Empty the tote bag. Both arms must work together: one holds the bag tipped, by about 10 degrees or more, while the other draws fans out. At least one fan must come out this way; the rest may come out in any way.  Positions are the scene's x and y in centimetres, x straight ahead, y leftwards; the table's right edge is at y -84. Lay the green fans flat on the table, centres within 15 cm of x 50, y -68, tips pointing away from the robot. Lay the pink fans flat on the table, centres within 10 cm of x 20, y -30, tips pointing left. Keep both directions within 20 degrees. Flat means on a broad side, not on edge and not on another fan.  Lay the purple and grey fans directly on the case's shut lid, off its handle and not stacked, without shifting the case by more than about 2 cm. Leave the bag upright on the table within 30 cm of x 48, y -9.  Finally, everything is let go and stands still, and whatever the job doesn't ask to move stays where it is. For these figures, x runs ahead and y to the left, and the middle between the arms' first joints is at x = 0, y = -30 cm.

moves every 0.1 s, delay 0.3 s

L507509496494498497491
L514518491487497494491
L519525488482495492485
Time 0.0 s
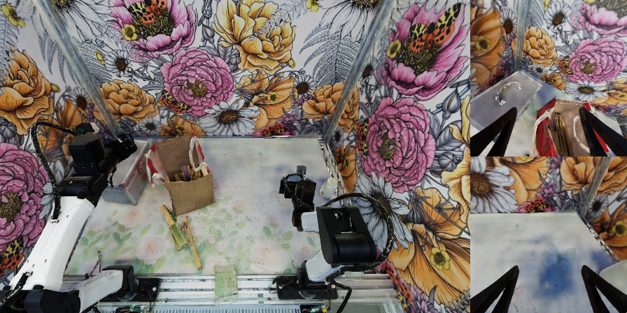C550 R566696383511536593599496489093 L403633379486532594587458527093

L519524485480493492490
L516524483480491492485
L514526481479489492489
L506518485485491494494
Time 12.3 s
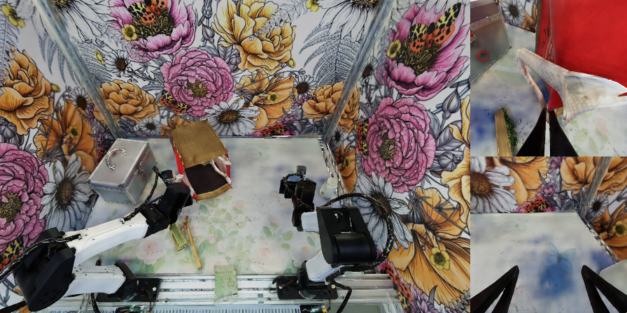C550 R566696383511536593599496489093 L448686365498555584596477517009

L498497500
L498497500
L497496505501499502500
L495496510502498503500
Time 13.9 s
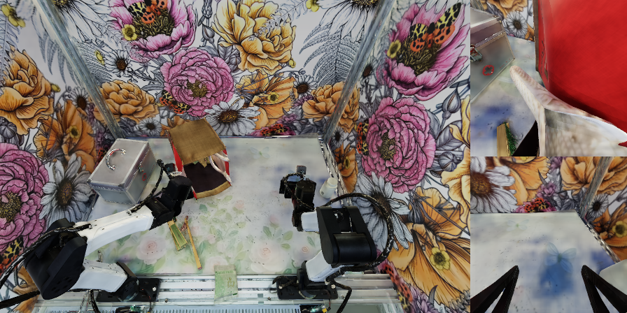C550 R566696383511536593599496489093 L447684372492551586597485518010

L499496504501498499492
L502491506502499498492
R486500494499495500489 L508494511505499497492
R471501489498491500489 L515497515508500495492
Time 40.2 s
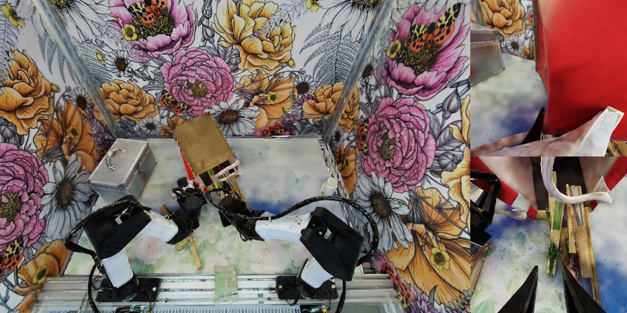C550 R492702353469569566591502540035 L457692376489518598596478515010

R507499491498507497500 L500505499498501503492
R508498492498507497500 L500505499498501503492
R508499492498507497500 L500505499498501503492
R508499492498507497500 L500505499498501503492
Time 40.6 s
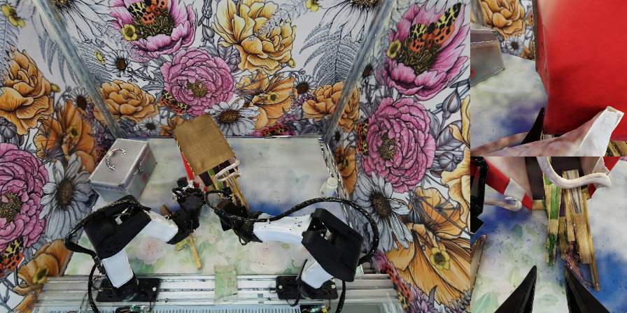C550 R494704349476573564594501535039 L457692376489518598596478515010

R508499495499506498500 L500505499498501503492
R508500498500504498500 L500505499498501503492
R508499500501504498500 L500505499498501503492
R507499501501503498500 L500505499498501503492
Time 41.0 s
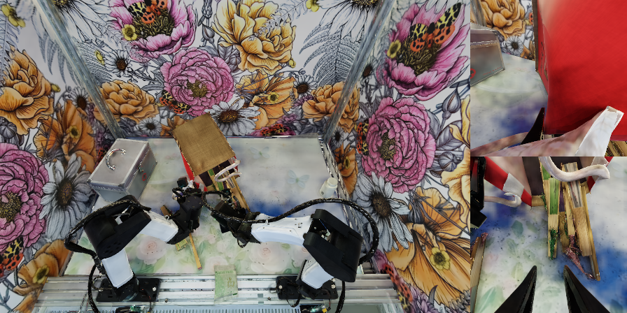C550 R494704346479575562595501532039 L457692376489518598596478515010

R506498501502503498500 L500505499498501503492
R505498501502502498500 L500505499498501503492
R504498502 L500505499498501503492
R503498501 L500505499498501503492
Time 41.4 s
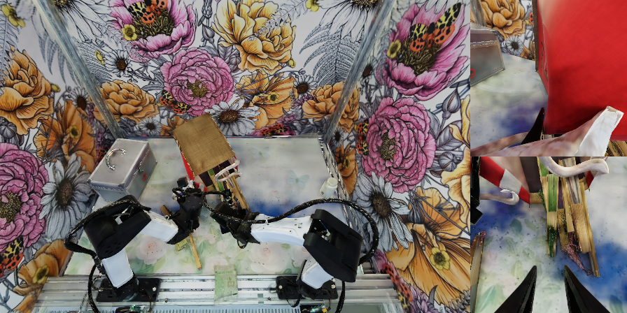C550 R495704345480576562595500530039 L457692376489518598596478515010

R502499501 L500505499498501503492
L500505499498501503492
L500505499498501503492
L500505499498501503492
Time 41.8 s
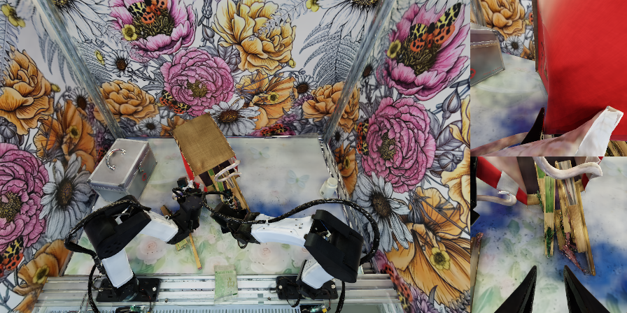C550 R496704346482576563596499528039 L457692376489518598596479515010

L500505499498501503492
R496512505500501500500 L500505499498501503492
R493524510 L500505499498501503492
R493524510 L500505499498501503492
R493527514 L500505499498501503492
R493522516 L500505499498501503492
R494521517 L500505499498501503492
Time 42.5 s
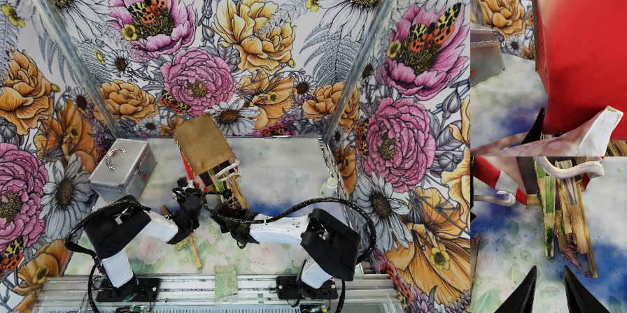C550 R495706346483576563596498528039 L457692376489518598596479515010

R494519516 L500505499498501503492
R492513515 L500505499498501503492
R490511514 L500505499498501503492
R491510510499498502500 L501505499498501503492
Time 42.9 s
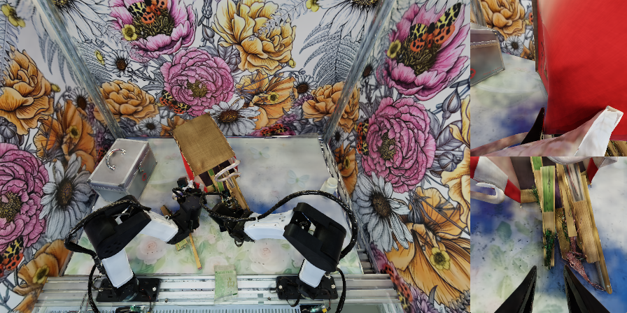C550 R494712350485575564597497526039 L457692376489518598596479515009

R493513505498497501500 L500505499498501503492
R496515502498497500500 L500505499498501503492
R497516501498497500500 L500505499498501503492
R497516500498498500500 L500505499498501503492
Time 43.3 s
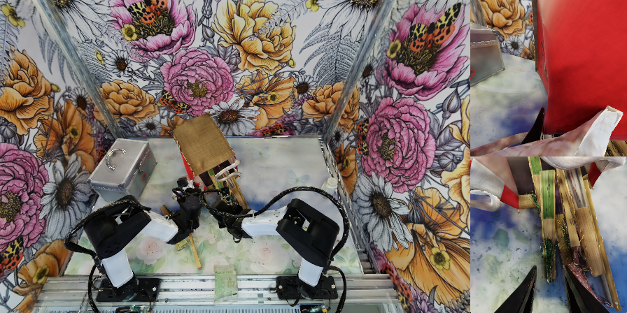C550 R493713354484574565597498525039 L457692376489518598596479515009

R498516499498498500500 L500505499498501503492
R499517499497498499500 L500505499498501503492
R500518498497498499500 L500505499498501503492
R501517498497498499495 L500505499498501503492
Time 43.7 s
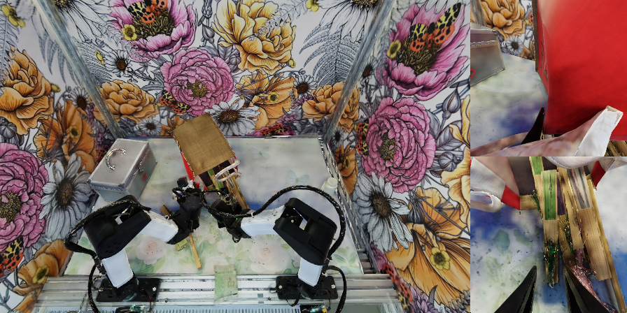C550 R492714355483574565597499525039 L457692376489518598596479515009

R501516498497498499495 L500505499498501503492
R501515497497498499492 L500505499498501503492
R502515497497498499492 L500505499498501503492
R502515497497498499492 L500505499498501503492
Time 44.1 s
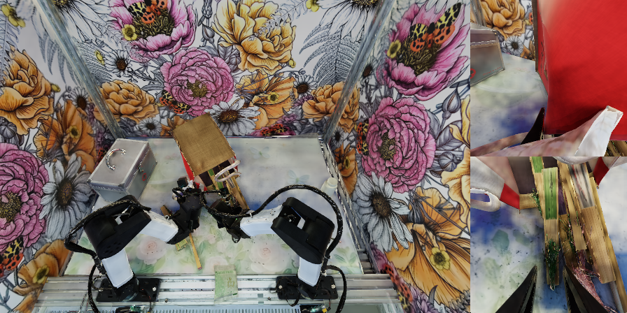C550 R491715355483574565597499525037 L457692376489518598596479515009

R502516497497498498492 L500505499498501503492
R503514496497498498492 L500505499498501503492
R503510497498498498492 L500505499498501503492
R505510495497499498492 L500504499498501503492
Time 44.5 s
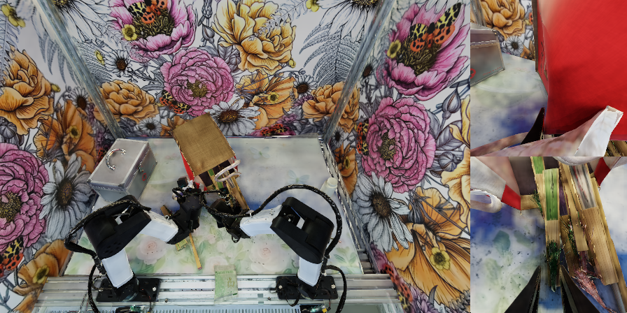C550 R491716355483574565597500526025 L457692376489518598596479515009

R505510495497499497492 L500505499498501503492
R505509495497499497493 L500504499498501503492
R505510494497499497494 L500505499498501503492
R506510494497500496495 L500505499498501503492
